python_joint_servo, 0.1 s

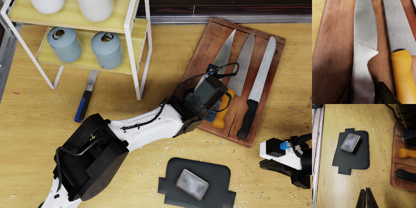R joints -16 75 48 -70 -45 -99, 199 -231 126, 10 71 -69, 99 -16 -2, 0. L joints -50 133 96 -12 -17 -20, 421 -108 38, 63 -29 -73, -40 -92 2, 38. Camera -3 -5 855, 44 5 -90, 3 -100 -4
right.servo_j([-0.271, 1.306, 0.830, -1.217, -0.791, -1.735])
right.gripper.move(0.000)
left.servo_j([-0.868, 2.315, 1.684, -0.209, -0.295, -0.346])
left.gripper.move(0.038)

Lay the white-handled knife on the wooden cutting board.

left.servo_j([-0.866, 2.317, 1.683, -0.214, -0.296, -0.342])
left.gripper.move(0.000)
